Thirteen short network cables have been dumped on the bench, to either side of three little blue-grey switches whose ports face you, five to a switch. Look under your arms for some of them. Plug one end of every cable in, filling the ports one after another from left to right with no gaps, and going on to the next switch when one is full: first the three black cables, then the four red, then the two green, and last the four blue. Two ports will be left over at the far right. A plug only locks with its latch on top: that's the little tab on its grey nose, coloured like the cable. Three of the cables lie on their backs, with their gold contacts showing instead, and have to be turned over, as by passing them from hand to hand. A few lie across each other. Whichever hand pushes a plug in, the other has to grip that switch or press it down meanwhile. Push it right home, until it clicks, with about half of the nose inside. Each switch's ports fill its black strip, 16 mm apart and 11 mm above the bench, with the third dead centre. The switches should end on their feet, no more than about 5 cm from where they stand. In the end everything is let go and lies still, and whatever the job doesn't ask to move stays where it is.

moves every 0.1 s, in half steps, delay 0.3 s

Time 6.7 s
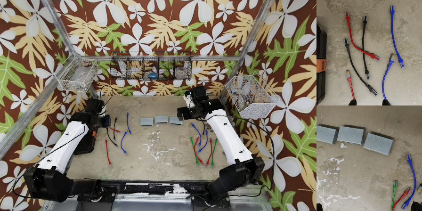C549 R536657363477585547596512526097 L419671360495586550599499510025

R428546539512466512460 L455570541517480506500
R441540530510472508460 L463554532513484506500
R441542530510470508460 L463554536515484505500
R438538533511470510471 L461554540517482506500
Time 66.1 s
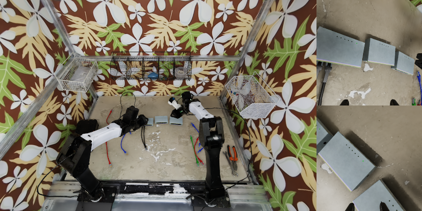C549 R525703397448581526568521570029 L476690376543568559578439513041

R556424511512516497500 L521474476496508465500
R560426511511516496500 L522472478496508463500
R572426511510520494500 L521472476494508459500
R549422512514514496500 L517476478497508467500
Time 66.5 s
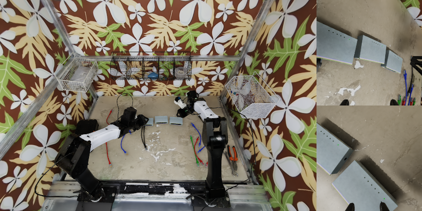C549 R537703398457585529576517562029 L477689376551563559569429516041

R555424518516516495500 L520470479497508467500
R559428521516516495500 L522470478497508464500
R570432523516518492500 L521470476497508460500
R552430525519514496500 L516472476497510467500
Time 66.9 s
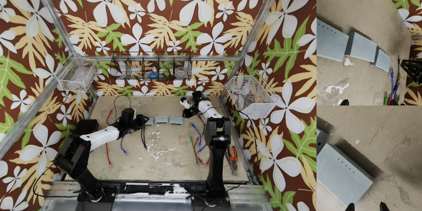C549 R548705397466590528583515554029 L478688376558556559558421519041

R556440527517516494500 L516470476498510466500
R557452529516516492500 L519466477498510466500
R564462529514518492500 L520472474497510464500
R552464529516514495500 L518474475498510469500
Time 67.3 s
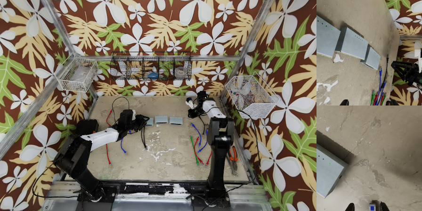C549 R558706397474592529588510546029 L479687375564550559547414521041

R548476530514512496500 L517474478498510466500
R536488530514510496500 L514476477497508467500
R527494530513508499500 L514482477498508469500
R522494529513506499500 L514486477495510473500
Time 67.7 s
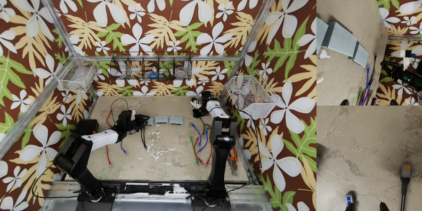C549 R569707397484594530593504537029 L481683375570540560533408522041

R518490526513506502500 L514492477496510477500
R510490524514504503500 L514496477497512479500
R502490522514502503500 L515500475495512480500
R497492523512500504500 L515502475495512480500
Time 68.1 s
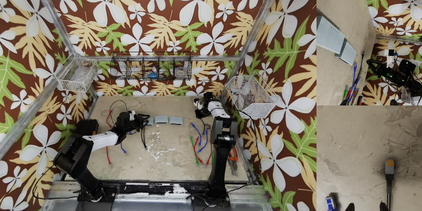C549 R575710398489595530595500533029 L482680375573530561520405523041

R497490523513500506500 L517500474495512480500
R496490524513500506500 L517500474496512481500
R496484524513498506500 L514502473496512486500
R494482522515498505500 L512502474496512486500
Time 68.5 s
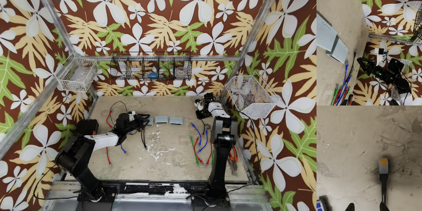C549 R577713398491595530595499531029 L483679375575524561511404524041

R494480522515498505500 L512504474496512486500
R494476522513498506500 L512508474496514489500
R494470525516498507500 L512510474496514493500
R494468525516498507500 L512508474498514497500
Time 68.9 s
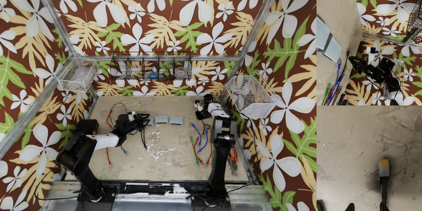C549 R577716398492595530595499530029 L483677375576518562503403525041

R494468525516498507500 L511510475497514499500
R493470523513498506500 L510512473497514499500
R491470520511498507500 L509512476497512499500
R491472517510498505500 L507508484498508501500
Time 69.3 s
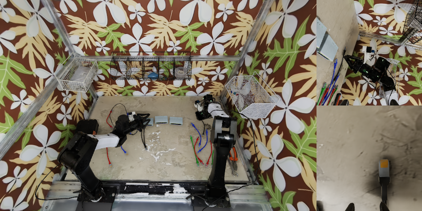C549 R577716398492595531595498530029 L483677375577516562500403525041

R494474513509498504500 L505500492
R497476511508500502500 L502498496
R498478508505500501500
R501478506
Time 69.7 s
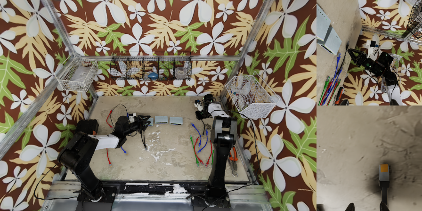C549 R577716399490594532595499531029 L484679372579517558501404527041

R500480504
R502482503
R501486502
R502492499
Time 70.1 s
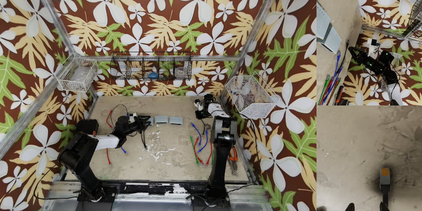C549 R576715400488593534595500531029 L484679372580516557501404527041

hold
R500504496
R500504496
R501504497
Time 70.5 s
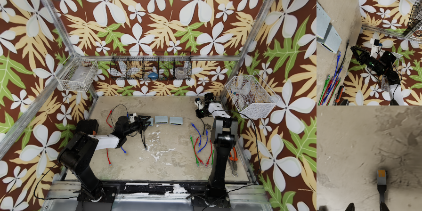C549 R576712401489593536595499531029 L485679372580516557501404527041

hold
hold
hold
L500496500
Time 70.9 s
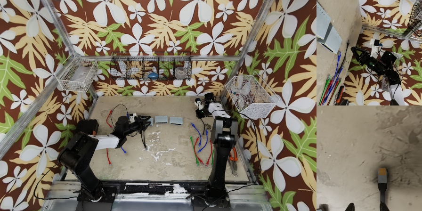C549 R576712401489593536595500531029 L485679372580517557501404526041

L500496500
R505502501 L500496500
R512500504502498499500
R522500510
R532500514502494499500
R524506513500494500500
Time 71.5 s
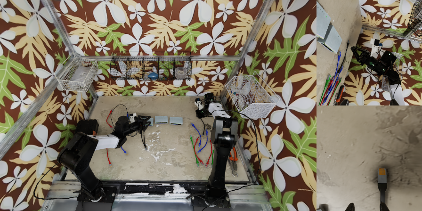C549 R576712401489593536595500531029 L485679372580517557501404526041

R512524509496492500500
R493556504492492502500
R484574505489492502500
R484574505489492502500
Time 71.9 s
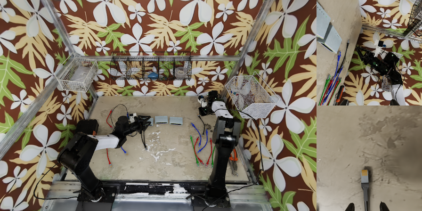C549 R582707404490591540596497529029 L485679372580517557501404526041

R485568509492492502500
R483558515496492500500
R482550517498492501500
R481552519498492501500
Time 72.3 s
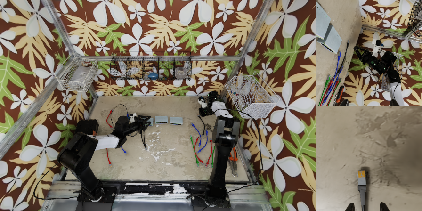C549 R582711404490592537596499530029 L485679372580517557501404526041

R481552516498494501500
R480554514497494502500
R482554513496494500500
R483550510496494500500
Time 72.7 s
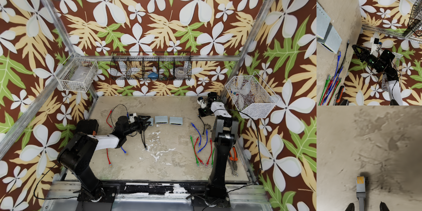C549 R582714406490592538595499530029 L485679372580517557501404526041

R484546508496494500500
R484542505496494500500
R487540505
R486540504
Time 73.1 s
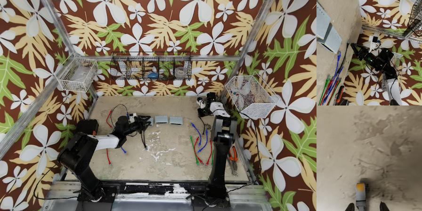C549 R581716407489592538595499531029 L485679372580517557501404526041

R486542504496496500500
R488538500
R493524500
R498506501
